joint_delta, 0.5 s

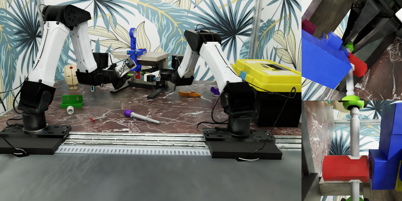R joints 18 147 89 59 -53 -90, 528 6 94, 33 94 1, 0 -1 100, 17. L joints -23 120 43 68 9 50, 450 81 94, 82 -54 -16, -47 -49 -73, 16. Camera -658 -73 354, 95 4 -32, 4 -100 0

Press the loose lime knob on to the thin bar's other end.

R499497504479504496483 L494507526479494497484
